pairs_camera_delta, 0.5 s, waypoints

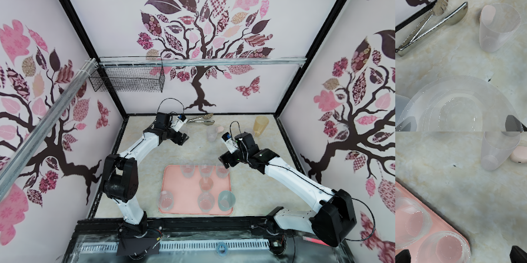R 149 114 814, -39 6 92, 79 -49 36, 89. L -91 12 916, 49 1 87, 73 54 -42, 82. Camera 887, -1 -62 -78

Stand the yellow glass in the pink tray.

R: position x=+149 y=-98 z=+72 rotation rx=-4.2 ry=+17.7 rz=+20.3 grip=+1 | L: position x=-60 y=+113 z=-109 rotation rx=-0.8 ry=-2.1 rz=-3.1 grip=-4
